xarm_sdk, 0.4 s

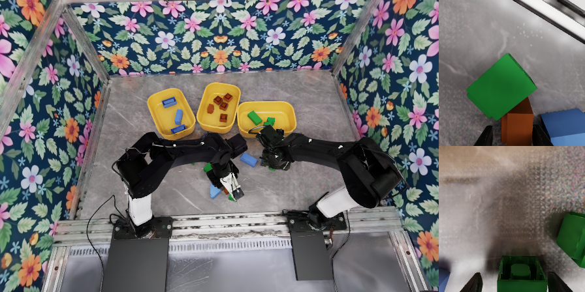R 232 -184 22, 26 -5 -96, -25 -97 -1, 56. L 142 9 33, -22 -14 -97, -48 88 -2, 34. Camera -156 36 896, 48 -1 -88, -4 -100 -1
right.set_servo_cartesian([232.2, -183.5, 22.2, -179.2, -15.3, -14.4])
right.set_gripper_position(515)
left.set_servo_cartesian([142.4, 9.1, 32.6, -178.7, -15.0, -151.8])
left.set_gripper_position(313)

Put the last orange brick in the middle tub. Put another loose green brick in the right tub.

right.set_servo_cartesian([230.9, -185.2, 21.6, -179.4, -15.0, -15.1])
right.set_gripper_position(517)
left.set_servo_cartesian([140.2, 10.3, 27.0, -179.5, -15.4, -152.0])
